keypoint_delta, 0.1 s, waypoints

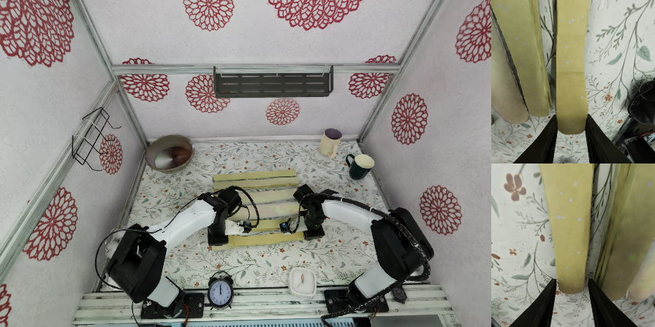R 242 867 360, 0 100 0, -13 0 99, 46. L -95 826 317, -1 100 -1, 12 -1 -99, 35. Camera 892, 0 77 63, 100 0 0

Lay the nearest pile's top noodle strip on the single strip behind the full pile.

R501502499501500494500501503 L501499500498500510501500489
